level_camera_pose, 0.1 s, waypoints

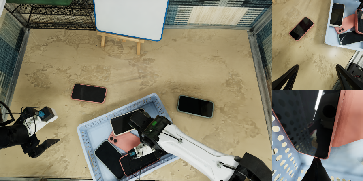R 86 738 25, 12 99 -12, -41 16 90, 0. L -299 615 74, 42 87 26, 55 -1 -83, 93. Camera 756, -1 95 32, 100 1 0
R521684256512599488459516590000 L425654269542587526555499417093

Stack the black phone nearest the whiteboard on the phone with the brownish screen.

R510682256507599487459514590000 L425654268542587527555500416093
